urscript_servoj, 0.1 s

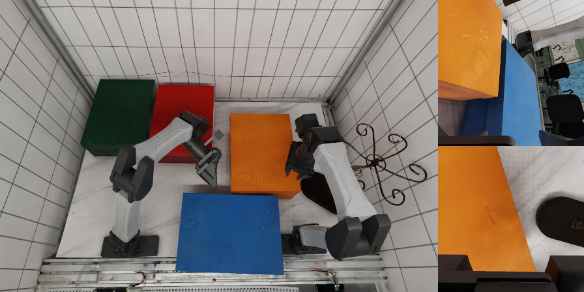R joints 6 79 73 -78 3 25, 205 -273 169, 12 -3 -99, -33 -94 -1, 35. L joints -35 120 98 -85 67 42, 184 3 159, -62 -69 -38, -52 0 85, 74. Camera -87 -1 959, 46 -2 -89, -1 -100 1
servoj([0.1036, 1.3770, 1.2827, -1.3621, 0.0502, 0.4403]) # right
rq_move(135) # right
servoj([-0.6069, 2.1025, 1.7110, -1.4816, 1.1609, 0.7281]) # left
rq_move(1) # left

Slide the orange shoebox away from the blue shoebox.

rq_move(137) # right
servoj([-0.5895, 2.1405, 1.7221, -1.4808, 1.1692, 0.7314]) # left
